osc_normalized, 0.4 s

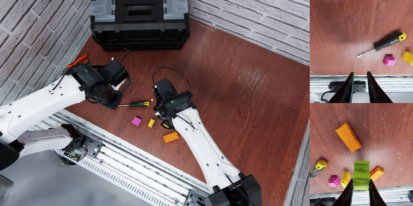R 245 -9 74, -2 -1 -100, -22 -98 2, 31. L 205 230 96, -1 1 -100, -1 -100 -1, 28. Camera 143 3 754, 20 10 -97, 44 -90 -1

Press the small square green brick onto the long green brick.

[-0.226, -0.269, 0.019, -0.003, 0.000, 0.075, 1.00, 0.000, 0.000, 0.000, 0.000, 0.000, 0.000, 0.35]
